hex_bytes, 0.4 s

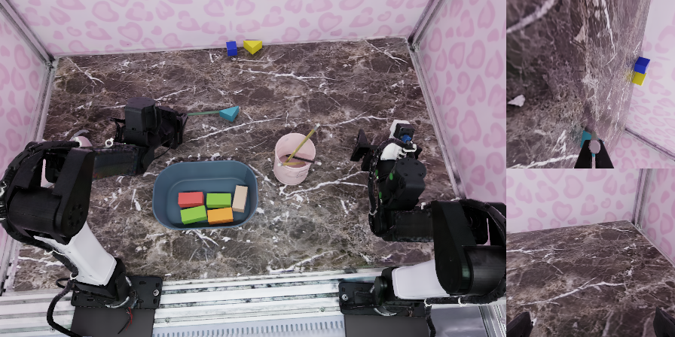R 312 741 407, 7 21 97, 100 5 -8, 94. L -190 795 497, 36 56 75, 9 -82 57, 5. Camera 851, 0 92 40, 100 0 0

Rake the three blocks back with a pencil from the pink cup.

80080080080080080000D863A2A8777C97DF84FFFF
